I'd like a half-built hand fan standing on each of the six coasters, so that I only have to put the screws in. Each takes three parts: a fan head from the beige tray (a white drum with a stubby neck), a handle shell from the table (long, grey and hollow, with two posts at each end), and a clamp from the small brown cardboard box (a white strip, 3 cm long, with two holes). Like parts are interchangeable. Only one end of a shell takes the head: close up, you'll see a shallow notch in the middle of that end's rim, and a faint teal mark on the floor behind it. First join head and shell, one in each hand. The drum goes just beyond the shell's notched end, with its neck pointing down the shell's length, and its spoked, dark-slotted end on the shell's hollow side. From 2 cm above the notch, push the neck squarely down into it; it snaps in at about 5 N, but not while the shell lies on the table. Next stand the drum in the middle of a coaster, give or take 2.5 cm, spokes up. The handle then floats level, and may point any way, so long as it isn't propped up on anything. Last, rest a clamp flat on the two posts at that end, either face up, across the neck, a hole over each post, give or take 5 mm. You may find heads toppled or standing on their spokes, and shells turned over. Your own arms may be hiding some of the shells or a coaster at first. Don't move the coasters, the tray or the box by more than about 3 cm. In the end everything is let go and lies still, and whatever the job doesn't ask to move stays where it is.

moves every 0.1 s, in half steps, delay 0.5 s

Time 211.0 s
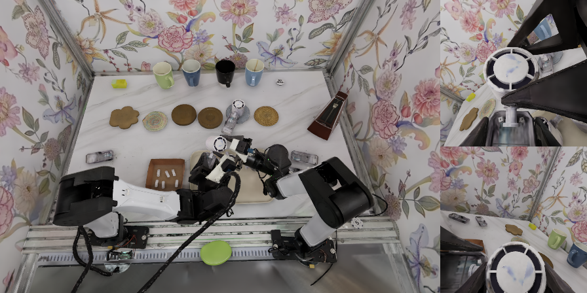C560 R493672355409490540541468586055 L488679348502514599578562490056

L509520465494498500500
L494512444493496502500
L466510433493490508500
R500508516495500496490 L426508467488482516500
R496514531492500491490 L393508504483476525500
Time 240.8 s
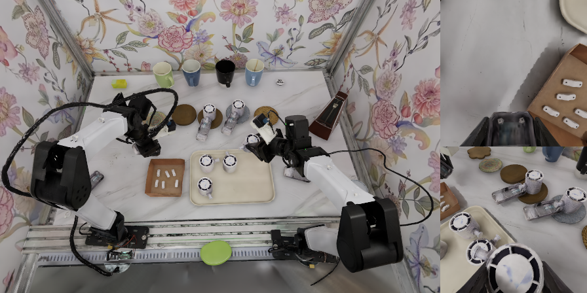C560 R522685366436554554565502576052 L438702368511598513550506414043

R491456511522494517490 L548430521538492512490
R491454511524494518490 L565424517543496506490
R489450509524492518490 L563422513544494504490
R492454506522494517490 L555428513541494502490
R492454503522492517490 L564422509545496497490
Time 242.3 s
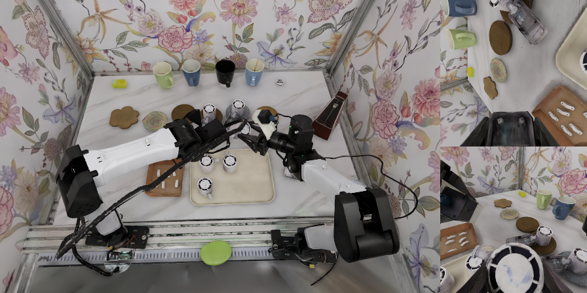C560 R513670368415517550550497586053 L468675363473570566532571437043

R500468484522492511490 L558474479541502469490
R500470479525490511490 L560484465540506466490
R500470476528488511490 L561482461543506463490
R502474480523492510490 L548478473536504465490
R503482476525490508490 L544476477528504466490
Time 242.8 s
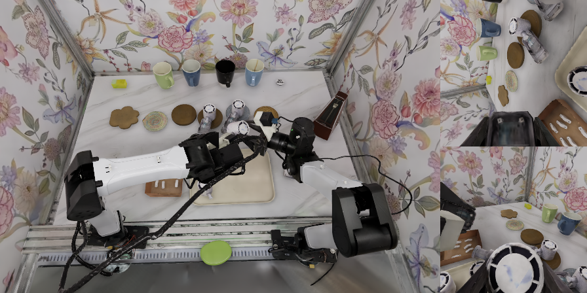C560 R512666366411507544544492589053 L479669357478553582531583454043

R504484469526488510490 L533474487521500467490
R496490459529486509490 L524474494515498471490
R489490455529488509490 L520478496511500475490
R489480464527492508490 L517480499507500480490
R484472476523496507490 L514482502506500481490
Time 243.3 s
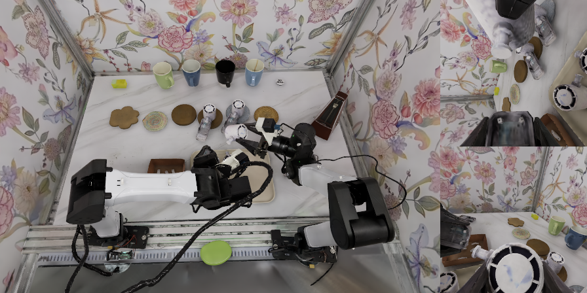C560 R510665361407498536536485592053 L488671348489536593533589469043

R481470486516500506490 L514480502503500481490
R480474490509502505490 L514482502503500481490
R483476495507506504490 L511482502503500484490
R490476502507510504490 L507484501502500486490
R492474506507512504490 L506486500501500490490
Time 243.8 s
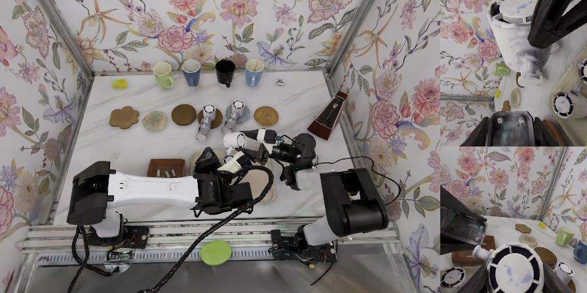C560 R509666355404492526528476593053 L490670347490530595538589475043

R491474508506512505490 L501486498501500493490
R488474508506512505490 L498488499
R491474508506512505490 L498488499
R496474510507512504490 L500492500
R502472513507512504490
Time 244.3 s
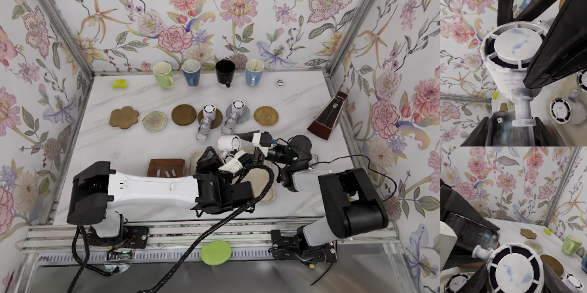C560 R505665351403491521523474594053 L491669347492530595543587476043

R504474511507512504490
R504474511507512504490
R502474513509512505490
R502478510507510504490
R501484508505506504490
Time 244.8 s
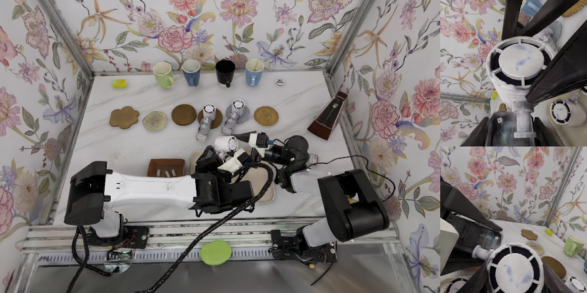C560 R503665351403491522523474594053 L491668347493529595545586477043

R502488504506504502490
R500490503
R500492500
R501492498
R500494497
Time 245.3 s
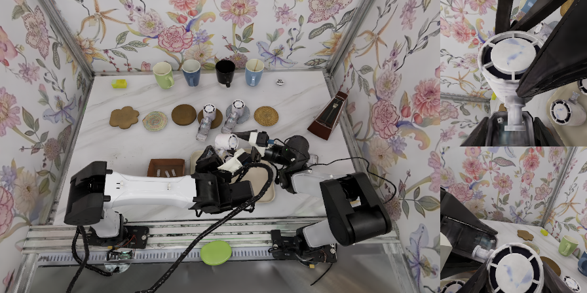C560 R503663352404490525527473592053 L491668347493529595546586477043

R500496497
hold
hold
hold
hold
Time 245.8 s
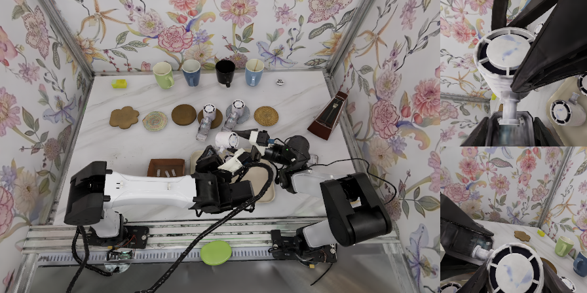C560 R503662353404489527529472591053 L491668347493529595546586477043

R497506500499498502490
R496508499500496503490
R492512503
R488520505
R483522507494498500490
R483520507494498500490
R485520511494500500490
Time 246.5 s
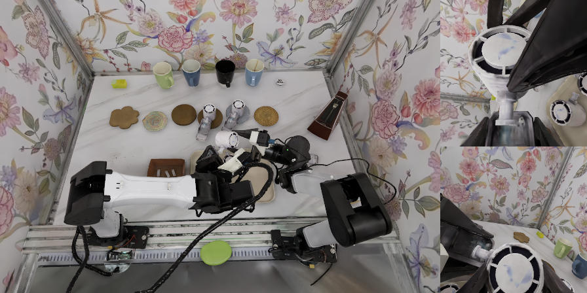C560 R503661352404487527529470591053 L491668347493529595546586477043

R490520515494502500490
R490528518490504499490 L505494497501500496490
R487534515487504497490 L512488495502502491490
R487548515480504493490 L525476490503504481490
R490564515474506490490 L537462485507506471490
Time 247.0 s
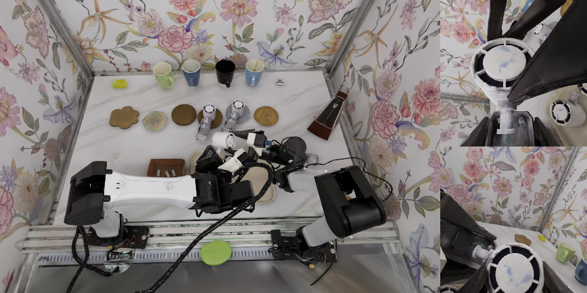C560 R501662352404486524527469591053 L491668347493529595546586477043

R490584518465510485490 L550446477510506461490
R488604519458512481490 L562432472511508451490
R491606516458512481490 L559430472511508451490
R493610517458512479490 L563428470514510448490
R491612516455510479490 L565428472514510448490
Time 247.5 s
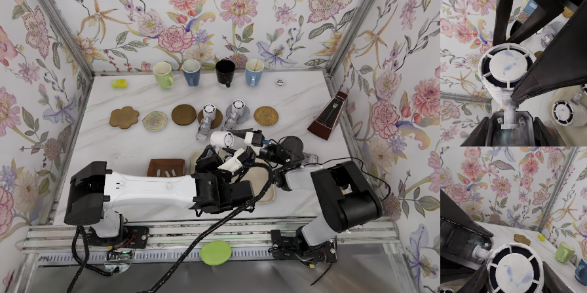C560 R500663354404486525528469591053 L491667347493528596545586478043

R491612516453508480490 L566428470514510448490
R489612512449504482490 L566426470515510447490
R488612511446500482490 L566424470515510447490
R489610512449502482490 L565428472514508448490
R491606513454504483490 L562430472514508448490
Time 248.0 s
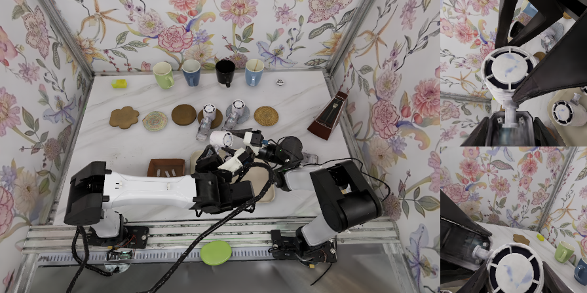C560 R499663354404485526529469590053 L491666347493528596546586478042

R492586512462504485490 L551446478510506458490
R494572510468504488490 L540460485508506467490
R496560510474504490490 L535470488507504474490
R496556510475502492490 L532474491506504476490
R498548509478502491490 L525480493504504480490
R496544507480502493490 L521486494503502484490
R498538506484502494490 L518490495502502489490
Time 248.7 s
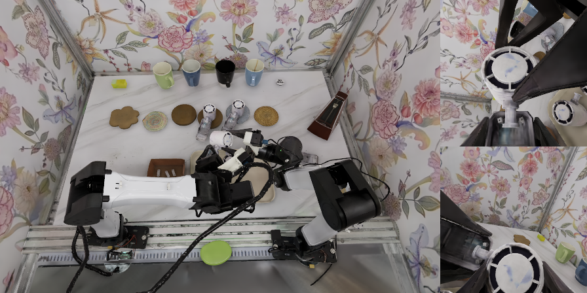C560 R499663354404485525529469591053 L491666347493528596546586478042

R498534506486502495490 L514494496501502490490
R499528504488500495490 L510498498501500493490
R499524504490500496490 L507502501498500496490
R500518503493500496490 L503508503498500499490
R500518503493500496490 L503508503
R500518503491500498490 L504506501
R500518503491500498490 L504508501
R500518503493500496490 L504508501
R500518503493500496490 L504506501
R500518503493500496490 L504506501
R500518503493500496490 L504508501
R500518503493500496490 L504506501
R500518503493500496490 L503506500
R499516502494500498490 L503504500
R499514502
R499512502
R499512502
R500510500
R500508500
R500506500 L501496498
